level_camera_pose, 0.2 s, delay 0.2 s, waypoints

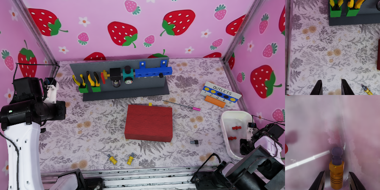R 521 850 238, 30 94 14, 93 -26 -24, 37. L -319 611 325, -3 87 49, 100 1 4, 27. Camera 874, 1 84 55, 100 -1 0
R630712310530594514593474476037 L420653331497587549600501504027

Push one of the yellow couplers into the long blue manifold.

R630711310529595513594474476000
